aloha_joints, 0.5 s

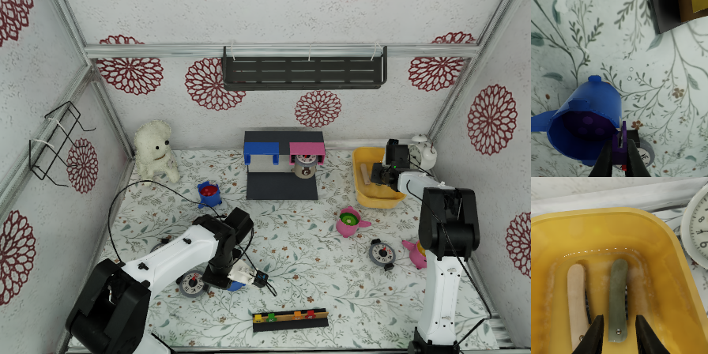R joints -4 132 93 -12 6 7, 587 -360 54, 68 -16 -71, -22 -97 1, 32. L joints -34 89 57 -60 -2 75, 207 163 78, 0 0 -100, -94 34 0, 11. Camera -124 62 897, 64 -1 -77, -2 -100 0
[-0.598, 1.545, 1.003, -1.049, -0.032, 1.306, 0.11, -0.074, 2.296, 1.629, -0.212, 0.104, 0.123, 0.34]

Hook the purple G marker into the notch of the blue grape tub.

[-0.598, 1.571, 0.927, -0.943, -0.032, 1.307, 0.00, -0.074, 2.296, 1.629, -0.212, 0.104, 0.123, 0.34]
